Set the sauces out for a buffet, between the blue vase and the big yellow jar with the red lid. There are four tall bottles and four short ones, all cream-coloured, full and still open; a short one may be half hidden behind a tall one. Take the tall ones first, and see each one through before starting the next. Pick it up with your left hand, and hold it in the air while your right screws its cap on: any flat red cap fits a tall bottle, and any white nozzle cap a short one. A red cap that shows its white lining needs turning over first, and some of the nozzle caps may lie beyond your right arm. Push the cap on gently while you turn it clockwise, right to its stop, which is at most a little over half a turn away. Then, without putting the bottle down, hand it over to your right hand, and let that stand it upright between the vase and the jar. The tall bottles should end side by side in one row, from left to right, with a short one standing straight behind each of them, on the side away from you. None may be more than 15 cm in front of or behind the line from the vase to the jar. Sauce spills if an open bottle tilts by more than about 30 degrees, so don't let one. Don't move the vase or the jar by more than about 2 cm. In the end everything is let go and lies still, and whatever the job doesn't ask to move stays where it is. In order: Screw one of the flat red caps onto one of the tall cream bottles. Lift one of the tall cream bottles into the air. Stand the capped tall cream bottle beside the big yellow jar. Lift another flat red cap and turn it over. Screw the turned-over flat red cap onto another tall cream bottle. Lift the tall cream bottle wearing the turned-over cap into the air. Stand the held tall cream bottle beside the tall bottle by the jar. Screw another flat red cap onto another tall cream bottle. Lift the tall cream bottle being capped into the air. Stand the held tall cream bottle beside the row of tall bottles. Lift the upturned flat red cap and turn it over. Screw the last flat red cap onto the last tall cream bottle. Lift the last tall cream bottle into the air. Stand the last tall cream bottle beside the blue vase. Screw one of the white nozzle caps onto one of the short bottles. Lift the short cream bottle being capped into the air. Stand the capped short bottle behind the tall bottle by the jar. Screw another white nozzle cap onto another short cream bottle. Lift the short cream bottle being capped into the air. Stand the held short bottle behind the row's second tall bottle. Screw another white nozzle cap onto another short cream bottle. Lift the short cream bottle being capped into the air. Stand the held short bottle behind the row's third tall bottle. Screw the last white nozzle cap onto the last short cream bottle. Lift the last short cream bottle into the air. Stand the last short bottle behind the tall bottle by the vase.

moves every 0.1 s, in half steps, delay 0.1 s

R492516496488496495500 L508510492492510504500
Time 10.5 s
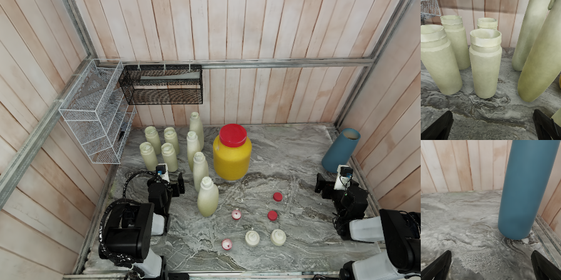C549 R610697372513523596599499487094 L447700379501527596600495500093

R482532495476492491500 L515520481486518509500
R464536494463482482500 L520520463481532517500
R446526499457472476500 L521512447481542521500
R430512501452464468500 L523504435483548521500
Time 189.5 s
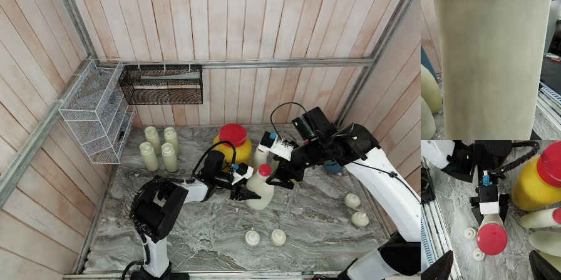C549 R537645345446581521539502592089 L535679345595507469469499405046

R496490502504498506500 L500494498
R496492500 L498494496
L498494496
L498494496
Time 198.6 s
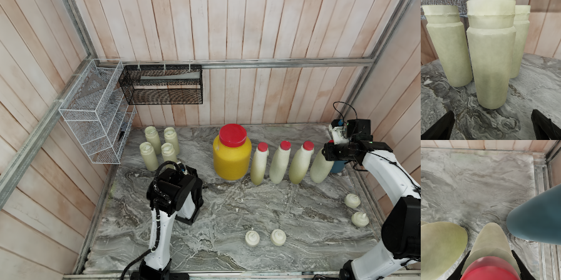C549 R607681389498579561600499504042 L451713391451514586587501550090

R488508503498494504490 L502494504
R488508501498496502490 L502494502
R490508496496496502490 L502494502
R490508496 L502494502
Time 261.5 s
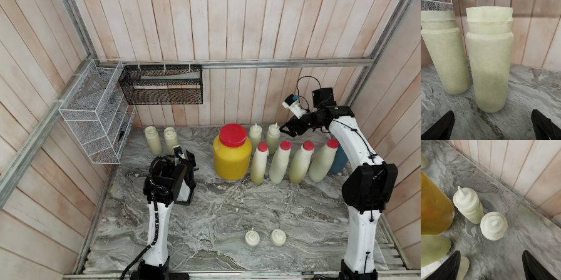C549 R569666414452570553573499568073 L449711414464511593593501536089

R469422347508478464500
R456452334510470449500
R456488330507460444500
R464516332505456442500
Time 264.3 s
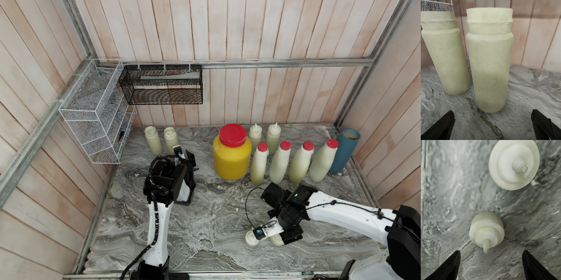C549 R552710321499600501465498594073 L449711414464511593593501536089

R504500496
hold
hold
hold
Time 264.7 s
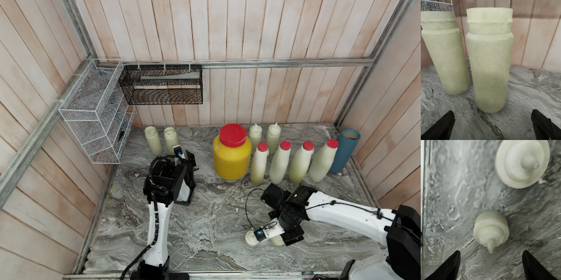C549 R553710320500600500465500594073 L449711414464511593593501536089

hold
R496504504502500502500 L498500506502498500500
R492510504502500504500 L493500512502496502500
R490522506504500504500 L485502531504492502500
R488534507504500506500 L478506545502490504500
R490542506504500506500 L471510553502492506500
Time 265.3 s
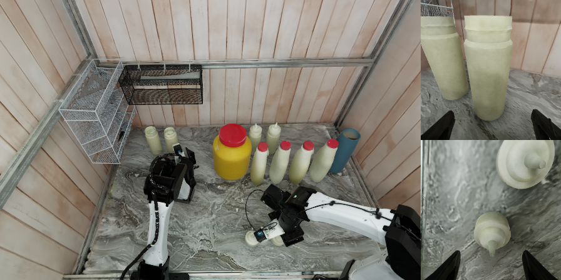C549 R553713320501600500465501594073 L449710419462507592592498538089

R490544506504500506500 L469514554500492506500
R488538509504500506500 L472520543498494506500
R488532511504500506500 L480524537496498506500
R486520511504500506500 L489524525494500506500
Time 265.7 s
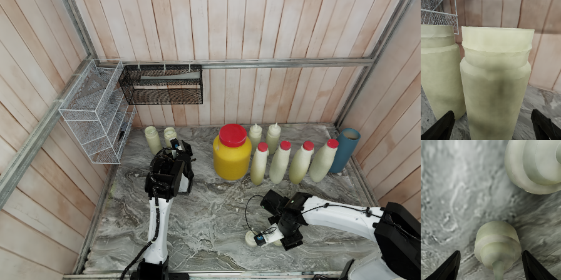C549 R554720319501600499465501594073 L443708428458501591591497542089

R490514508 L495522516492502506500
R490506508 L498520508492502504500
R492504506 L502520504492502504500
R492502506 L504522504490502504500
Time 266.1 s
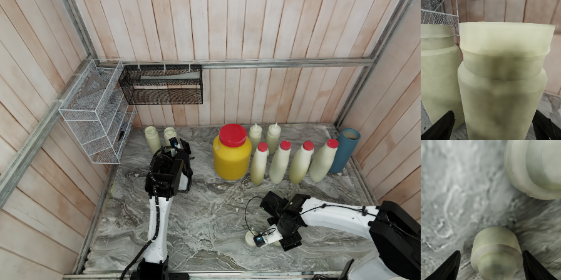C549 R553721319501600500465501594073 L442708429457500590590497543089

R492502506 L504522502490502504500
R492502504 L504522502490502502500
R494502504 L504520502492502502500
R496500502 L504516502494502502500
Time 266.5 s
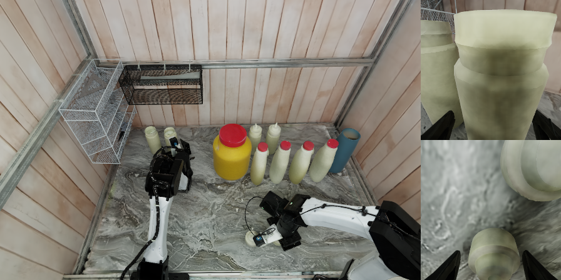C549 R553721320500600501465499594073 L442710429457501590590499543089

L502508502
hold
L502496500
L500494500
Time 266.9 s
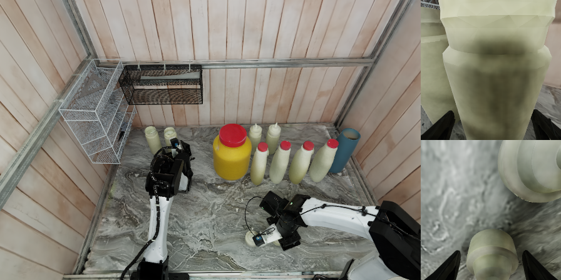C549 R553721320499600501465499594073 L442712430457503590590501543089

L500496500
L500494500
L500496500
L500496500
L500496500
L500496500
L500496500
L500496500
L500496500
L500496500
L500496500
L500496500
L500496500
hold
R500500500498500498460 L500496500502500498460
R500500500498500498460 L500496500502500498460
R500500500498500498460 L500496500502500500460
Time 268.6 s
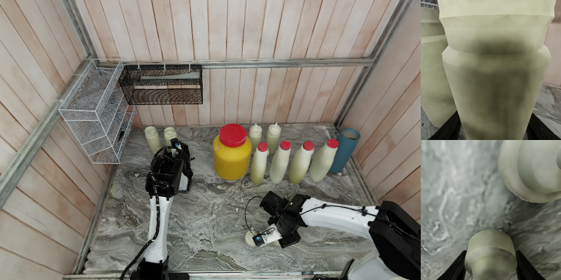C549 R553721320499600501465499594055 L442712430458503591591501542058

R498500500498500500460 L500496500502500500460
R498500502500500500460 L500496500502500500460
L500496500502500500460
R500494500500500498490 L502476502502502498490
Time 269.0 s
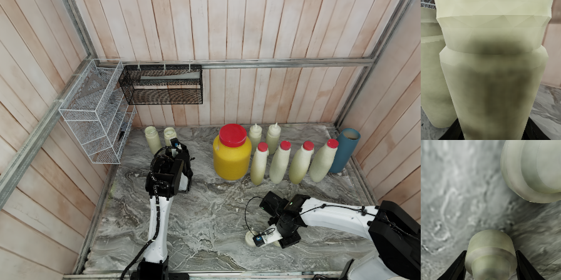C549 R553722320499600500465500594055 L442712430458503591591501542057

R504490498 L504454502
R506474496498500496490 L510404502510506498490
R508462494 L518354501520510497490
R506444496 L544348462524526499490
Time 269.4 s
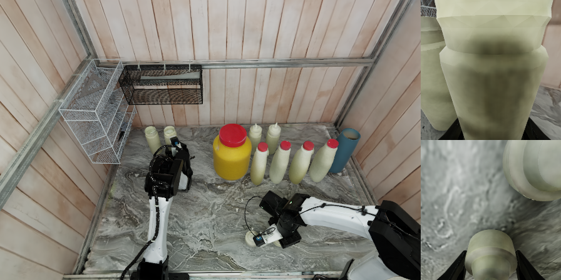C549 R553720319501600498465502593055 L443705430459502591591500541057

R506432496 L568370425520540501490
R504424496500498500490 L591424388510552504490
R504422496500496500490 L610450377508560508490
R500424496500492500490 L620458370510564508490
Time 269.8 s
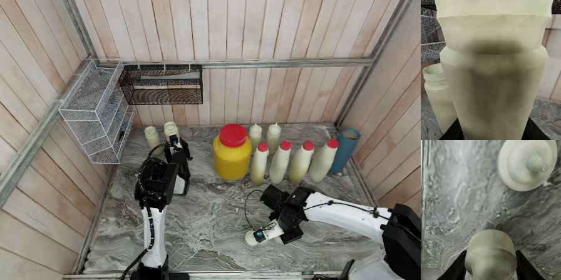C549 R552711320500600499464501593055 L450693418474499597597498526057

R496426494500488502490 L618452368512566507490
R490426494502482504490 L616446364514568507490
R488424495502480506490 L614444362516570507490
R484422497504478508490 L615458356512574509490
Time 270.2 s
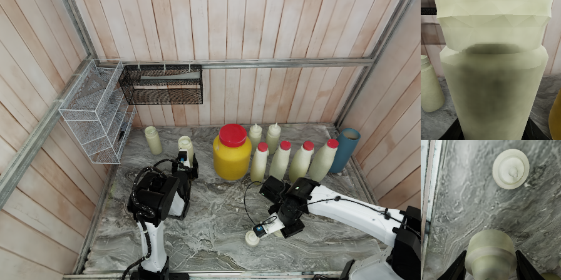C549 R550700322499600500459499591055 L467692396507501600600501493057

R482420499504476510490 L615476352509580512490
R478422501507476512490 L624490364507584512490
R476424503509474512490 L630498378507586512490
R474426505511474512490 L645502389506588510490
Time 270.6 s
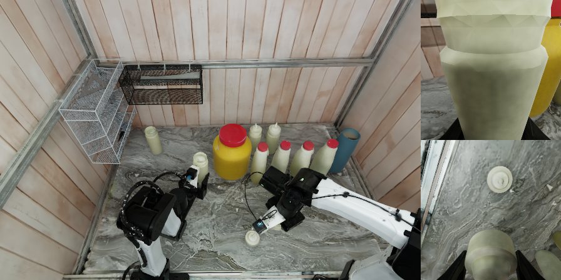C549 R546688324494600503450494586055 L484693375543504590590505457057

R472428507511474512490 L651504391506588508490
R472432509510472510490 L653506393506588508490
R473436511510472510490 L651512397504586508490
R473440515510472508490 L640522411502578508490
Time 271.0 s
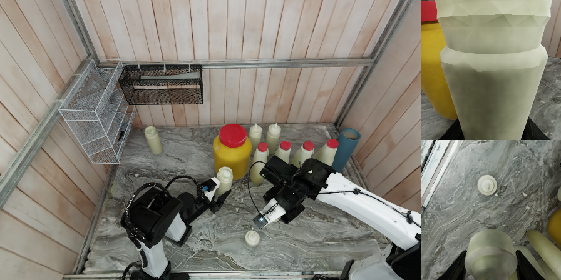C549 R540675326485599509439484578055 L510694357581505558558509419057

R475440519512472507490 L628532418498572510490
R477442525514470505490 L607540427497560512490
R481446531516468503490 L591540434497552512490
R490454537516466499490 L572532447496540510490
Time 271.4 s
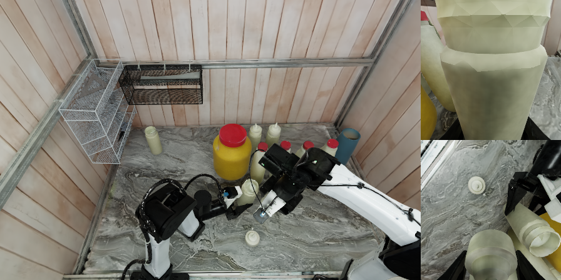C549 R536665330480597513429477567055 L529697347595508529528511405057

R496460542516462493490 L556526457498532508490
R508476548511460487490 L537518470498522506490
R514488549509458482490 L523516479500516504490
R524508545505460478490 L513514483498510504490
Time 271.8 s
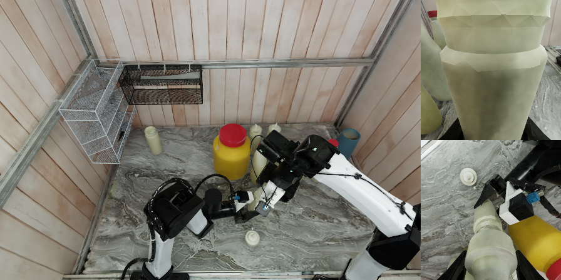C549 R535660337481597514417476551055 L536698342598509517516511402057

R528518541503462478490 L507514488498506504490
R529526529499472480490 L506510490
R527528521499480484490 L506510492
R523522511499488488490 L506510492
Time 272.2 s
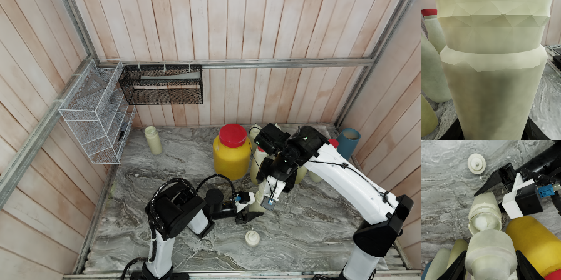C549 R537664342487599509409484538055 L536699342598510516515511402057

R518516505500494490490 L506508492
R516514503502498492490 L504508494
R514512505502500492490 L502506498
R514512505502500492490 L500504500
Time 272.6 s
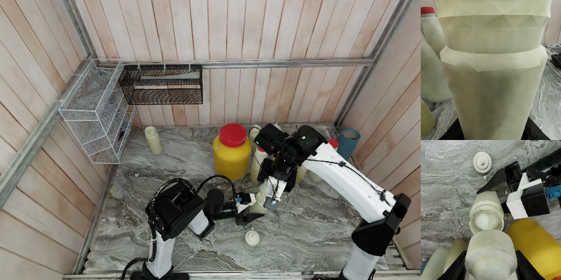C549 R538665341488599508407486535055 L537700341598511514513511401057

R512506507504502494490
R512506507504502494490
R510506508
R508504506
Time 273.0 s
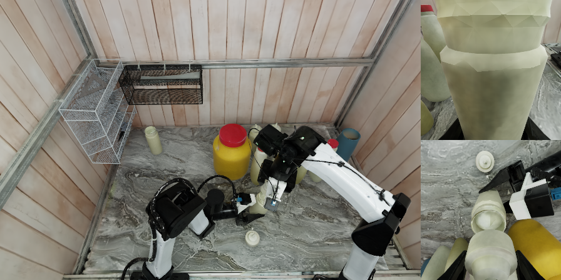C549 R539666342490599508407488535055 L537700341598511514513511401057

R504500506
R500498504
R498496502
R498496502
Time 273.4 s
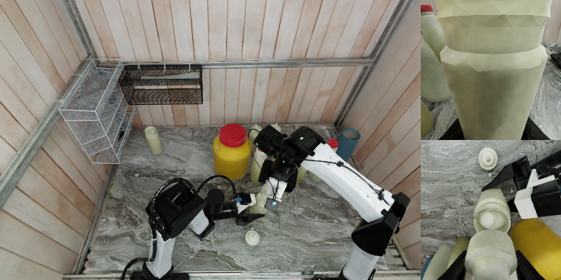C549 R540667342492599509407489535055 L537700341598511514513511401057

R498496500
R500496500
R500496498
R500496498
R500496498
R500496498
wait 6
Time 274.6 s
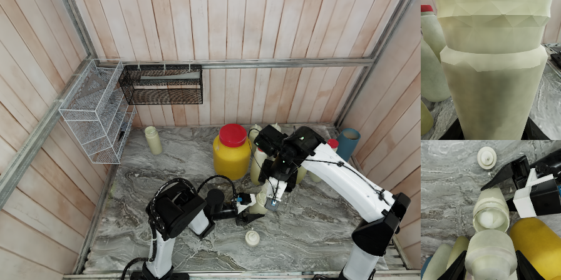C549 R540666342491599510407489535055 L537700341598511514513511401057

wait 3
R493502486
R489508473
R489520473
R487528477
R488536491
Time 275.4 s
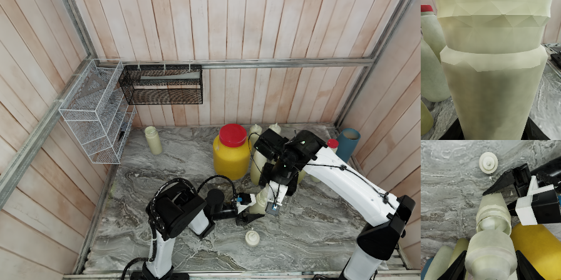C549 R539667339491599509407489534055 L537700341598511514513511401057

R488542503
R488544505
R490540506
R492540504 L502490500
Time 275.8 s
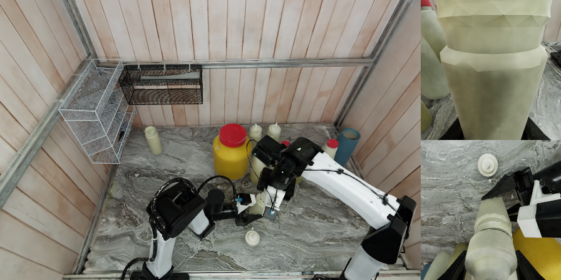C549 R538673339490599510407487535055 L537702340598513514513509401057

R496538504 L502486502506500494490
R498536506 L502486502506500494490
R502536506 L500482502506500494490
R502540506498502494490 L502480502506500494490
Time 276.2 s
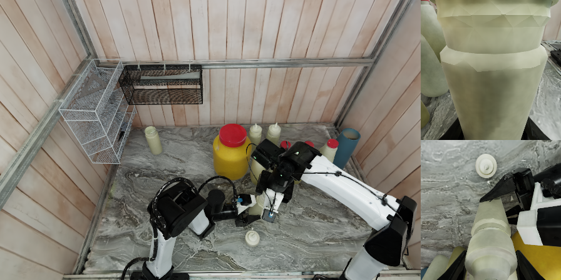C549 R538676338489599510407486534055 L537703340598514513512508401057

R502540506496502494490 L502478502506500494490
R502540504490550498490 L502478502506500494490
R502536504484598503490 L502480502506500494490
R504530506482634507490 L500492500
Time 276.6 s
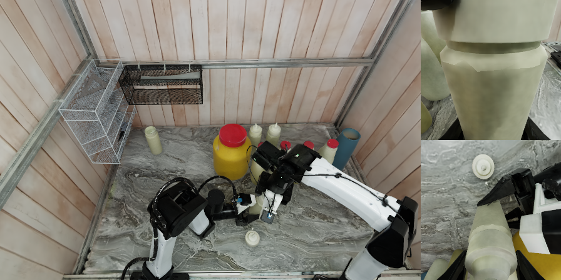C549 R537678338487599510411484542055 L537701340598512514512511401057

R504530506478654507490 L500492500
R504530504476662509490 L500490500
R504532504477668511490 L500490500
R504532504477670511490 L500490498
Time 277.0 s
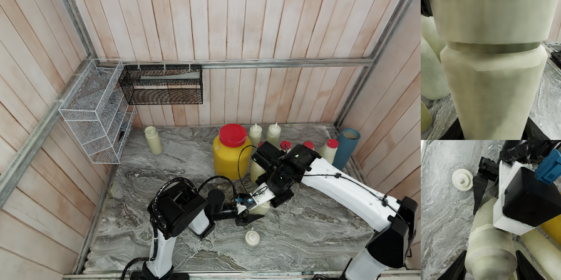C549 R537678339488599510459485590055 L537702341598512514513510401057

R502530504477672511490 L500490498
R502532506477674511490 L502488500
R502532508477676511490 L500488500
R502532508477678511490 L500490500
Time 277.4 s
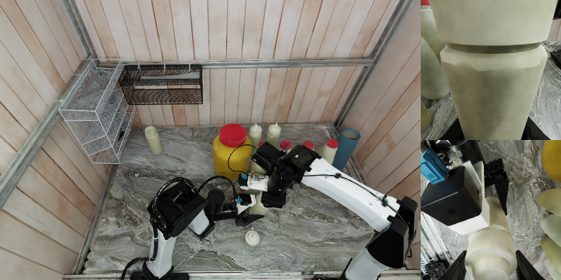C549 R538678337488599509530495595055 L537702339599513511510509401057

R500500500500500500490 L499486516508490496490
R500500500500500500490 L500484532510480496490
R498502508 L498484538512478497490
R500506500496508500490 L497492524508486498490
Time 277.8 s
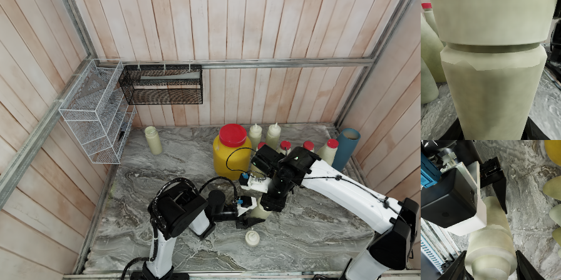C549 R538677335489599509536496593055 L538701337599512507506508401057

R498510498494512498490 L497496520504490500490
R498514496492514498490 L497498516502492500490
R500514494490516498490 L497500514502494500490
R500516494490516498490 L497500512
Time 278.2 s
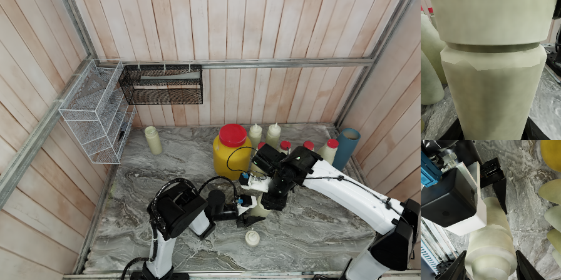C549 R538677336489599510534494594055 L538700338599511509508510401057

R500514494490516498490 L496500510
R494502498494516504490 L490536504489494513490
R490490502498516508490 L484574497477494523490
R490492502498516508516 L484572497477494523490
R490492502498516508516 L484572497477494523490
R490492502498516508514 L484570497477494523490
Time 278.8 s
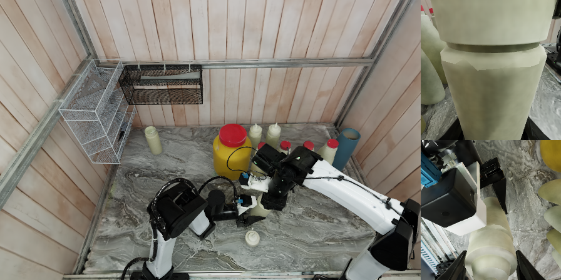C549 R538677336488599511536494593063 L537700340599511513512511401057

R494492498498508504500 L489574475473506521490
R500496490 L490578466471512521490
R501498488 L492580462469514524490
R509492482490498496523 L498556466471512513490
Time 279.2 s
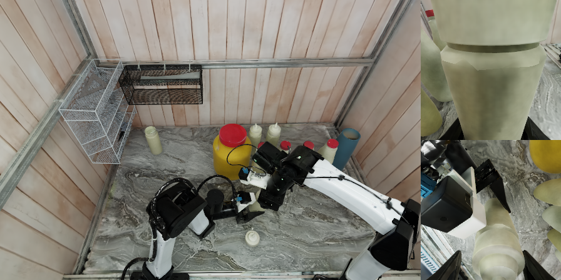C549 R537676338486598513543494590070 L537699343598510519518514403057

R515482475486496497523 L507528474476510501490
R511452479490482504513 L515498477478510491490
R499428486495468514500 L521476475481512481490
R494426508501450528500 L521488473481514489490
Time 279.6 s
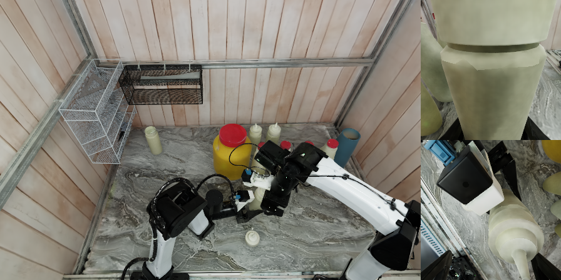C549 R539669333485599505539501592093 L536695344598504521521508402057

R493436524506436540500 L519504473486516495490
R494468534508426546500 L519518471488516503490
R488484535510420550500 L519524471490516504490
R478496535517418555500 L519526471492516506490
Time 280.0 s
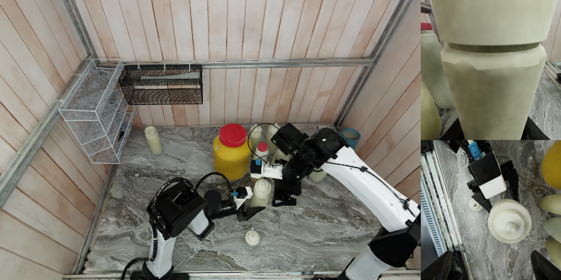C549 R541662336469595499518507598093 L536692344598499522522504402057

R472506537521420561500 L519526473492516506490
R466544536521434555500 L519528471494516508490
R462570538520446549500 L517526475494516508490
R461584524516462535500 L509522482494512506490
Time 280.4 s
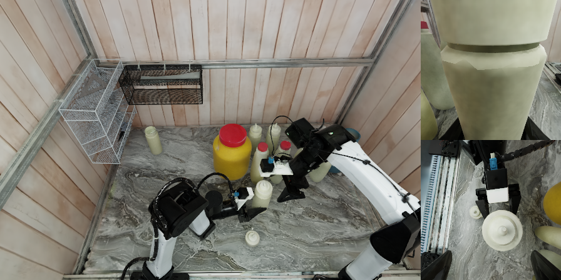C549 R541667340447584486485507599093 L538693342598500519519503402057

R463576518513474525500 L506520490494508506490
R469558514511484517500 L502520494494504506490
R474546509509488514500 L500516496496502506490
R480530507508492510500 L500510498
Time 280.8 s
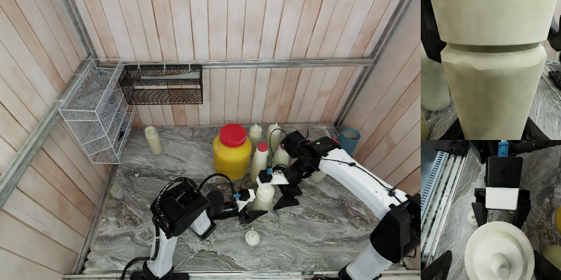C549 R539677339443580482477506597093 L539694341599501515515502401057

R484520505506492508500 L500508500
R486512507506492508500
R486508505506494508500
R486508505506494508500
